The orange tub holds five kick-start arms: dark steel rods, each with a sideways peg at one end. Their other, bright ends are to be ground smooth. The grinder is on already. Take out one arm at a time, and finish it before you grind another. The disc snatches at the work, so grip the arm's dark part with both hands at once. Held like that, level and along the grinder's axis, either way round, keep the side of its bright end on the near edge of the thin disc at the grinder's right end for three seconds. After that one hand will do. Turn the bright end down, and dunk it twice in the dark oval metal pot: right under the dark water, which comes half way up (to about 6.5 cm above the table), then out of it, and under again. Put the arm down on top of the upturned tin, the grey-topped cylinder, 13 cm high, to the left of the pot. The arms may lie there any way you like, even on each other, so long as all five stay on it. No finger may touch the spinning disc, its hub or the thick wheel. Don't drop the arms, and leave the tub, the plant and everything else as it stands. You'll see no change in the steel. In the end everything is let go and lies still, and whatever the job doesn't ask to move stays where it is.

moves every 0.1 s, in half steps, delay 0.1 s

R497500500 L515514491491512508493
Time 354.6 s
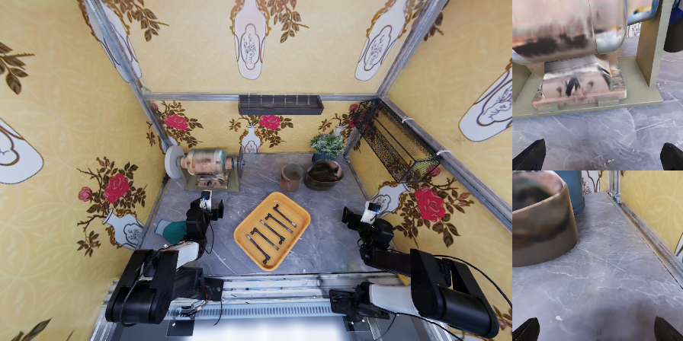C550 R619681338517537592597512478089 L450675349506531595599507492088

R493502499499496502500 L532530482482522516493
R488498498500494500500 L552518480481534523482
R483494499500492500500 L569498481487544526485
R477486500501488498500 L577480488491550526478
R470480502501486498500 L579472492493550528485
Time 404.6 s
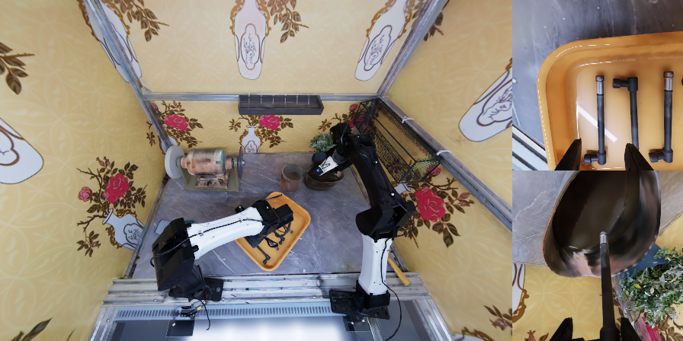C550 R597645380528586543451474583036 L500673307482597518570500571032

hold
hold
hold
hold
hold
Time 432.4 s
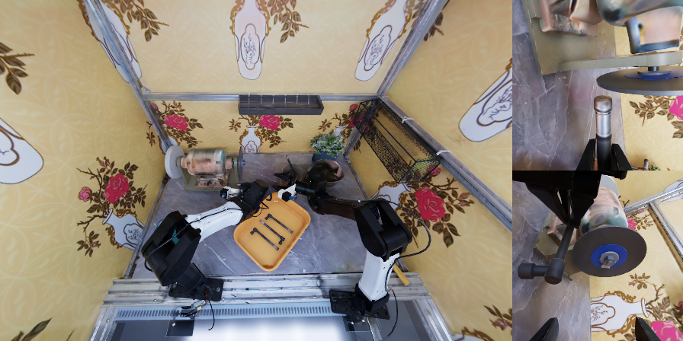C550 R523658366409511541507408538058 L490663363483548586508414550010

R478530495493494497500 L499460533527488489491
R483528496493496497500 L501460527524490489491
R488528498493496497500 L502458523522492489491
R492528501493498497500 L502456520520494491491
R492528501493498497500 L502458520520494491491
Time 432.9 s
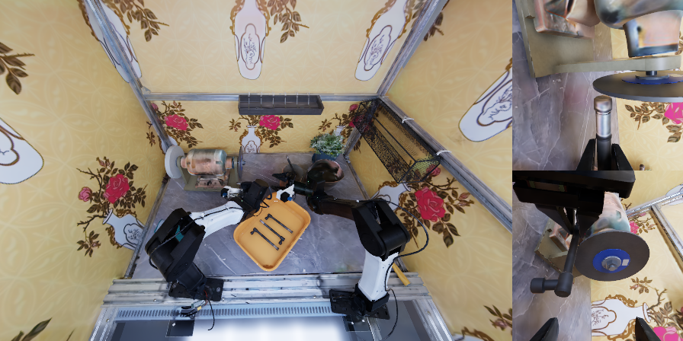C550 R521658365409511539506408538058 L490664365481546587506412548010

R492528501493498497500 L502458520520494491491
R493524499493498497500 L503460518519494490491
R494514498 L504468514515496491491
R498504499 L504476511511498493491
L505482507507500495491
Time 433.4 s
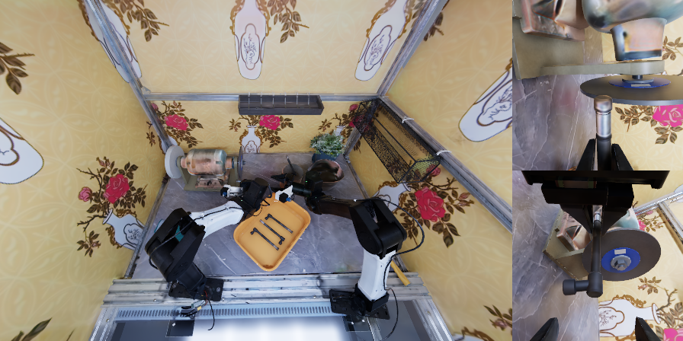C550 R520662365409514538504409542058 L490660366480540589503409542010

L505488504
L503492503
L503494503
L503494503
L504494501
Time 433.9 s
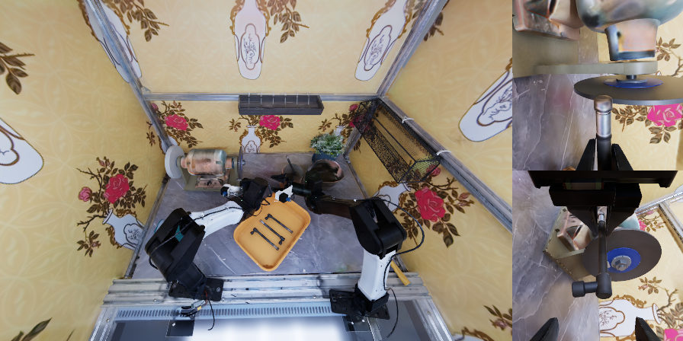C550 R520662365409514538504409542058 L490659367480539590502409540010

L504494501
L504494501
L503496500
hold
hold
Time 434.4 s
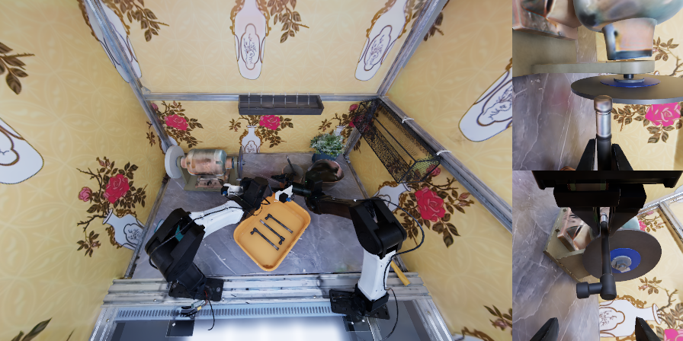C550 R520662365409514538504409542058 L490658367480539590502408540010

hold
hold
hold
hold
hold
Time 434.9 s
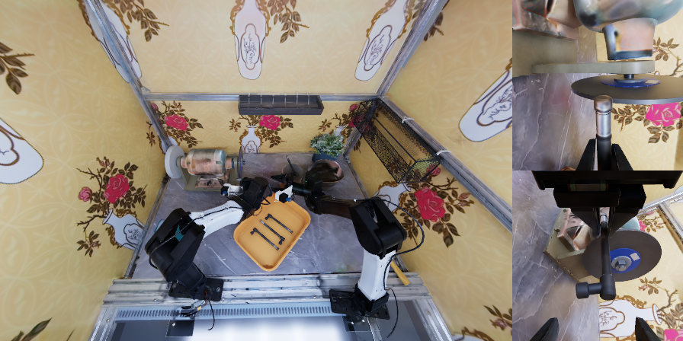C550 R520662365409514538504409542058 L490658367480539590502408540010

hold
hold
hold
hold
hold
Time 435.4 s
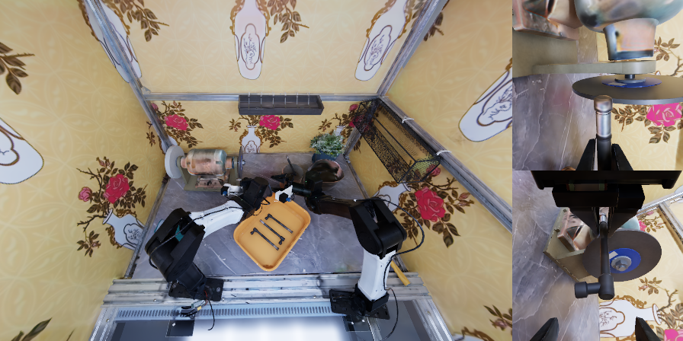C550 R520662365409514538504409542058 L490659367480539590502409540010

hold
hold
hold
hold
hold
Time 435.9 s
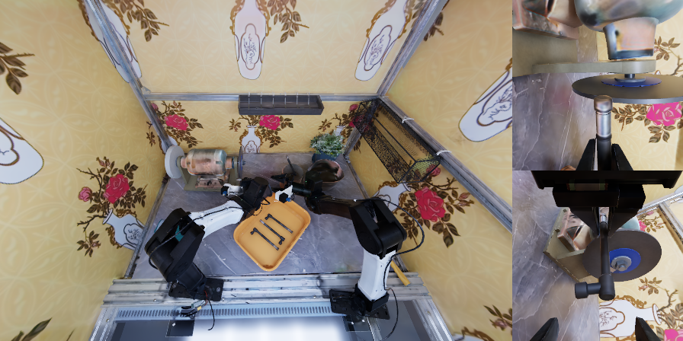C550 R520662365409514538504409542058 L490658367481539590502408540010

hold
hold
hold
hold
hold
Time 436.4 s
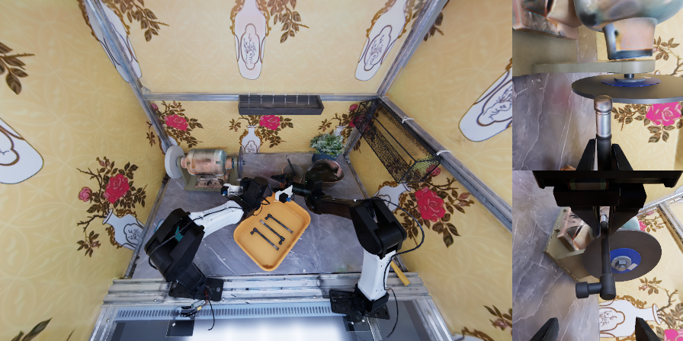C550 R520662365409514538504409542058 L490658367481539590502408540010

hold
hold
hold
hold
hold
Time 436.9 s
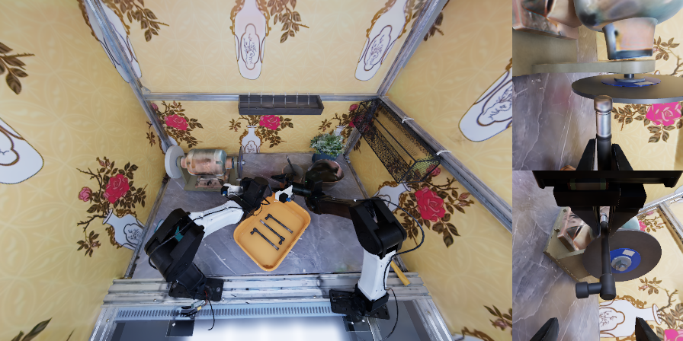C550 R520662365409514538504409542058 L490658367481539590502408540010

hold
hold
R479502504502502501500
R460502508503504503500
R442502507503502503500
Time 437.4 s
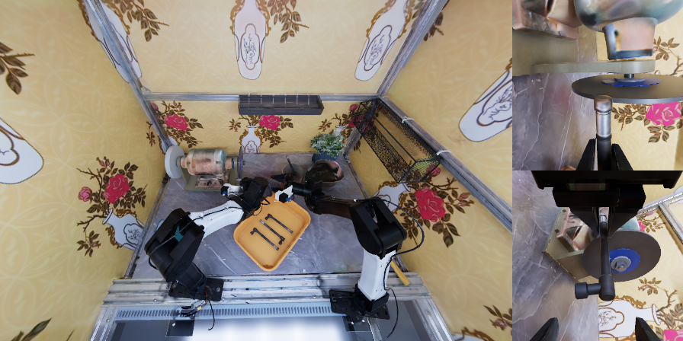C550 R518661365408513538504409540058 L490658367481539590502408540010

R439504505
R457504506499502502500
R477504507
R488506508
R495508506496504499500
